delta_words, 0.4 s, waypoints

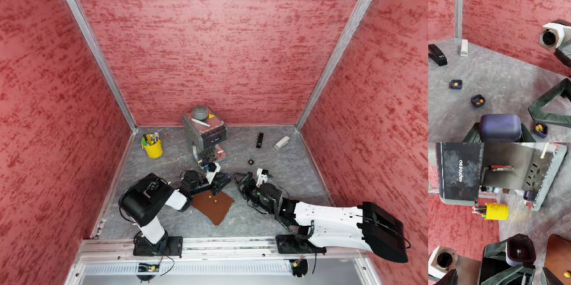R 105 685 367, -62 24 75, 30 95 -5, 65. L 65 724 392, 92 10 37, 39 -19 -90, 30. Camera 870, 1 77 64, 100 -1 0

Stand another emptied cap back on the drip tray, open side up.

R down 3 near 1 tipaway 0 open 1 L right 1 up 19 away 3 tipaway 3 ccw 1 tipright 3 close 11
